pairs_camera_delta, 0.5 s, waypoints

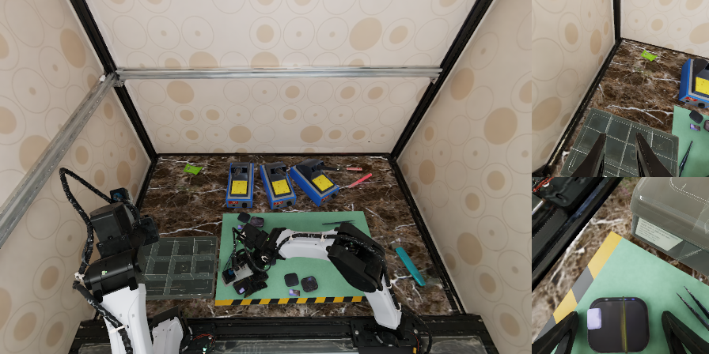R -83 351 848, -52 76 39, -55 -64 53, 81. L -335 122 682, -28 -19 94, 94 -27 23, 27. Camera 898, 1 -63 -77

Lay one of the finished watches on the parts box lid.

R: grip=-66 | L: position x=+0 y=+0 z=+0 rotation rx=+0.1 ry=+0.0 rz=+0.0 grip=-1
